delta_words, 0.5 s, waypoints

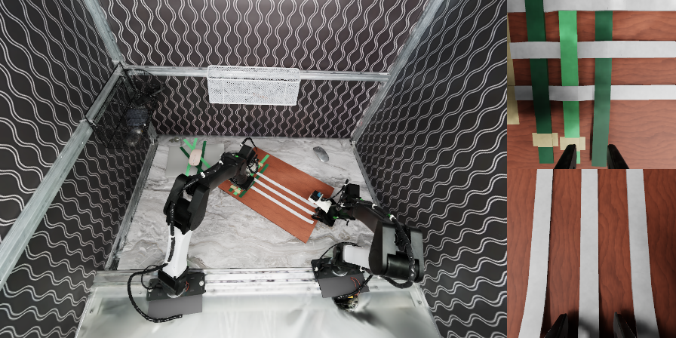R 317 859 402, -48 82 31, 57 1 82, 34. L -8 822 521, 15 96 23, 83 1 -56, 24. Camera 885, 4 80 60, 100 -4 0

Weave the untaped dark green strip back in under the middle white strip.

R right 0 tipaway 0 close 1 L right 13 down 12 away 8 tipnear 2 tipleft 1 close 1
